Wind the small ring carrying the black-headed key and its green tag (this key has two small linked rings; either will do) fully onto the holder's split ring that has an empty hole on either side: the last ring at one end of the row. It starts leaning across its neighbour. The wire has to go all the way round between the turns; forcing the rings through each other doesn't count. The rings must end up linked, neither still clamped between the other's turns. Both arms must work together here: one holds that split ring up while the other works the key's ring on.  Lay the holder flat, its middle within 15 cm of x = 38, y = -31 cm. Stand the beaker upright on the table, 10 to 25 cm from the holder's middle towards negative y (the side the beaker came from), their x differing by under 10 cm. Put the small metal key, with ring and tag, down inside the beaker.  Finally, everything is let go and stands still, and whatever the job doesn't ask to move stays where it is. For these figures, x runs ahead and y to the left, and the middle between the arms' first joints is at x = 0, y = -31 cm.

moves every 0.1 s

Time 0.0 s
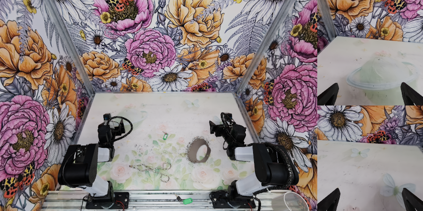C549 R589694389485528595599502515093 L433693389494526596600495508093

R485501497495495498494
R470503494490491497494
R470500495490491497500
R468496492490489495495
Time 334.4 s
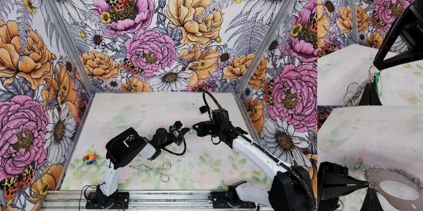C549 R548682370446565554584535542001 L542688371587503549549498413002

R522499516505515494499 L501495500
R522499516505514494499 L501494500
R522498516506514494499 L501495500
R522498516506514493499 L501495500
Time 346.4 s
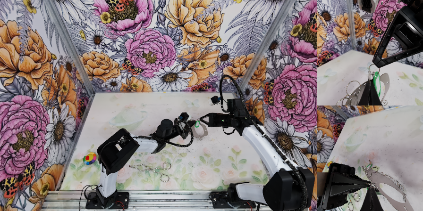C549 R555667372433558546574555539001 L549673372588503547547498412002

R510502514503504507499 L494484505504493495500
R510504513501504507499 L495485505504494494500
R509506512499505507499 L495486504504494493500
R509508512498505507499 L495486504505495493500
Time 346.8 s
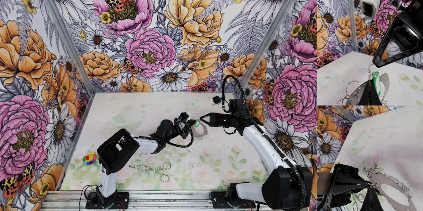C549 R555666373427552544568562539001 L548672372588501548548499412002

R510509511497505507499 L496487504505495492500
R509510510497505508499 L496487504505495492500
R509510509497505508499 L496486504505495492500
R508510508497505508499 L496485504505495491500
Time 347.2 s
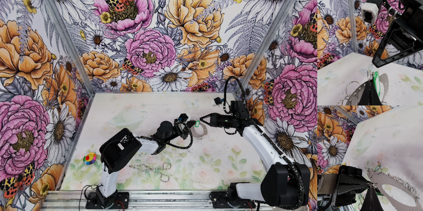C549 R555668373422547542562570536001 L549673372588498548548499412002

R507509508497504508499 L496483505505495491500
R506510507496504508499 L495483505505495491500
R503510504496502509499 L495485505505495491500
R501509502497501506499 L495486505504495492500
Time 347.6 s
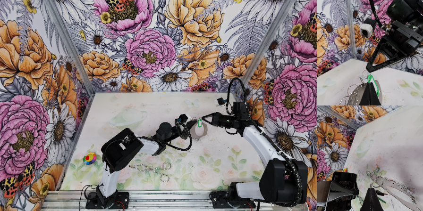C549 R559670376423544547560574530001 L549668370588488545546501411000

R495505496497498506499 L493497510500493496500
R491502492497496505499 L492506514497492499500
R490503490497496505499 L492511516495491501500
R490504489496496505499 L492513516495491501500
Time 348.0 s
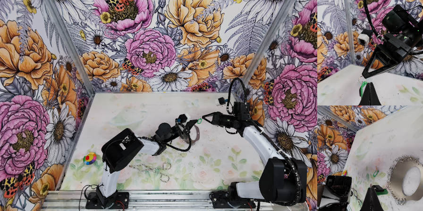C549 R560670378423542548560574530001 L550665369588484544545503411000

R490504489496496504499 L492514516494491502500
R490503489496495504499 L492514516494491502500
R490503489496495504499 L492514516494491502500
R490503489496495504499 L492514516494491502500
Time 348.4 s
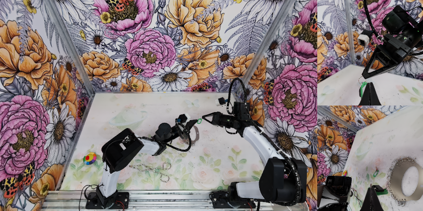C549 R560670378423542548560574530001 L549665369588483544545503411000

R490503489496495504499 L492514516494491502500
R490503489496495504499 L492514516494491502500
R490503489496495504499 L492514516494491502500
R491504489496496504499 L493514515495492502500
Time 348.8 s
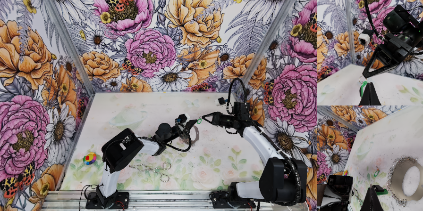C549 R559670377422542547559575530001 L549666370588484545546501411000

R493504491496497503499 L494512513495493502500
R495504493497498502499 L496509510497494502500
R496501495498498502499 L496506508498495501500
R496501495 L496504508498495501500
